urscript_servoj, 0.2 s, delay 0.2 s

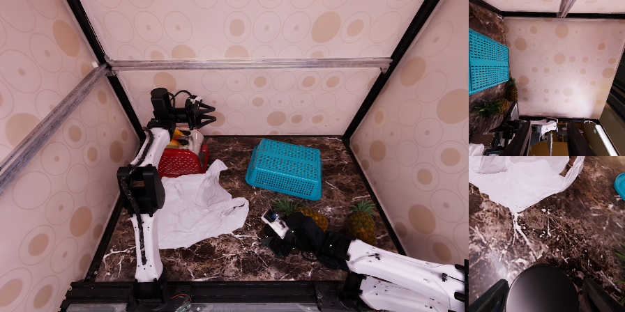R joints 57 63 26 -9 1 0, 184 -67 82, 42 55 -72, 79 -62 -1, 75. L joints 1 134 126 5 88 -88, 537 144 334, 5 -100 0, 2 0 100, 36. Camera -53 64 796, 64 0 -77, -1 -100 0
servoj([0.9979, 1.1000, 0.4496, -0.1526, 0.0121, 0.0027]) # right
rq_move(40) # right
servoj([0.0185, 2.3408, 2.2059, 0.0804, 1.5369, -1.5292]) # left
rq_move(152) # left

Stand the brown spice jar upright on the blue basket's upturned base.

servoj([0.9979, 1.1060, 0.4475, -0.1414, 0.0118, 0.0022]) # right
rq_move(88) # right
servoj([0.0147, 2.3397, 2.2007, 0.0802, 1.5321, -1.5272]) # left
